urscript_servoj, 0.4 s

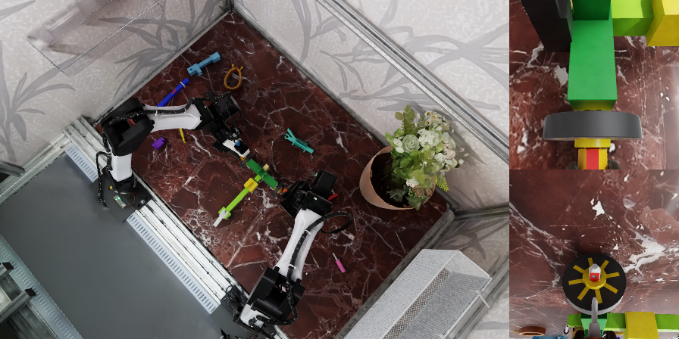R joints 17 112 88 -57 -27 107, 361 -114 94, -1 47 -88, -100 -4 -1, 11. L joints -13 114 66 -25 45 67, 353 96 35, 3 -74 -67, -100 -4 0, 17. Camera 179 -152 1166, 15 15 -98, 71 -70 0
servoj([0.3031, 1.9600, 1.5344, -0.9989, -0.4643, 1.8660]) # right
rq_move(225) # right
servoj([-0.2351, 1.9882, 1.1591, -0.4440, 0.7832, 1.1647]) # left
rq_move(210) # left

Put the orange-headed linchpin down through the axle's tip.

servoj([0.3052, 1.9953, 1.5063, -0.9353, -0.5137, 1.8767]) # right
rq_move(255) # right
servoj([-0.2398, 1.9897, 1.1591, -0.4486, 0.7780, 1.1645]) # left
rq_move(255) # left
